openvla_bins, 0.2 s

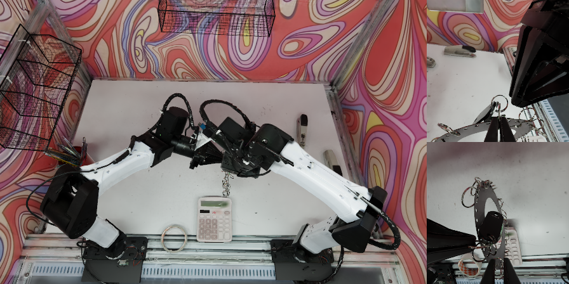R 64 72 765, -14 25 96, 95 29 7, 7. L 29 52 789, 94 33 12, -16 70 -69, 1. Camera 932, 1 -50 -87

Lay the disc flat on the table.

127 130 128 154 138 131 18 127 127 129 128 128 128 0
